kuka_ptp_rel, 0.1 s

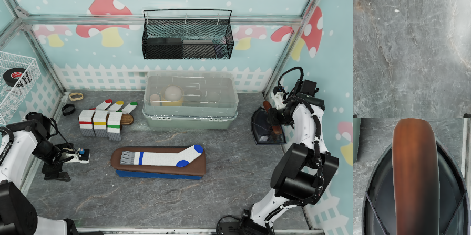R joints -29 96 86 -55 -13 -26, 372 -467 193, 47 -2 -88, -1 -100 2, 28. L joints 12 83 67 -76 9 102, 234 329 137, -1 -17 -98, -100 -2 2, 84. Camera -114 -30 871, 61 -6 -79, -7 -100 2

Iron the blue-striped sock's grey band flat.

R: PTP_REL {A1 -0.47, A2 -2.34, A3 -2.20, A4 -0.98, A5 -1.00, A6 -2.92}
R: GRIP(0.0)
L: GRIP(83.8)
